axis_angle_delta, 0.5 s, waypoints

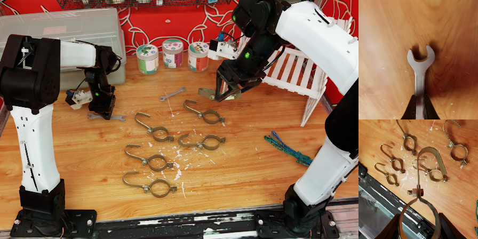R 241 -125 231, -4 38 -93, 55 -76 -34, 50. L 361 233 14, -1 0 -100, 100 -4 -1, 10. Camera -254 -4 708, 65 -1 -76, 0 -100 1

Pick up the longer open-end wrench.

right position: 0.0 0.0 0.0; rotation: -0.27 0.87 -0.41 0.1; gripper: 0.9
left position: -0.1 -0.1 0.1; rotation: -0.75 0.26 -0.61 0.3; gripper: 0.0
